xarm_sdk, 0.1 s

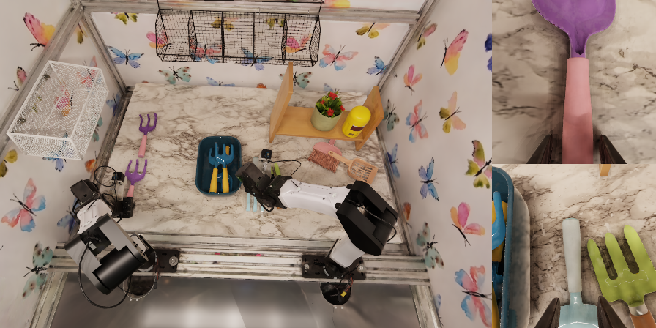R 280 -54 72, 65 6 -76, -5 -99 -13, 35. L 177 409 17, 43 1 -90, 1 -100 0, 43. Camera -126 -6 914, 48 0 -88, 3 -100 2
right.set_servo_cartesian([279.6, -54.1, 71.5, -170.4, -40.0, -9.1])
right.set_gripper_position(317)
left.set_servo_cartesian([177.5, 409.4, 17.2, -180.0, -25.6, 0.7])
left.set_gripper_position(394)

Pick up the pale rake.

right.set_servo_cartesian([279.6, -54.0, 71.6, -170.3, -40.0, -9.2])
right.set_gripper_position(314)
left.set_servo_cartesian([178.9, 407.5, 17.1, -180.5, -27.0, 0.6])
left.set_gripper_position(398)
